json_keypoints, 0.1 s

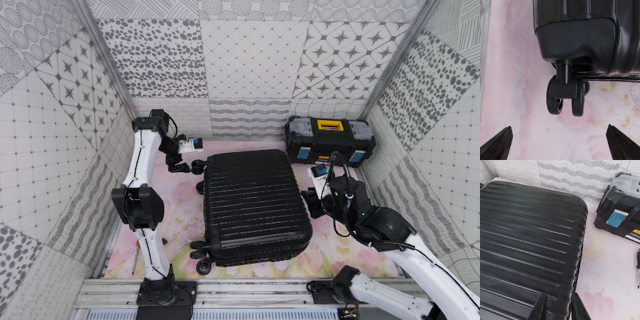R 236 -164 294, 73 31 -60, 40 -92 1, 22. L 429 260 220, 20 -38 -90, -98 -12 -16, 91. Camera -106 62 887, 62 -1 -78, -1 -100 1
{"right": {"points": [148.0, -201.9, 366.6, 227.7, -145.0, 294.2, 244.4, -183.2, 294.5]}, "left": {"points": [405.9, 306.3, 327.8, 375.1, 253.6, 210.6, 483.5, 266.6, 228.5]}}

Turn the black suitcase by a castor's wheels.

{"right": {"points": [148.0, -201.9, 366.5, 228.0, -145.5, 294.2, 244.2, -182.7, 294.4]}, "left": {"points": [413.0, 292.4, 306.5, 377.8, 240.0, 191.1, 484.2, 252.3, 203.4]}}
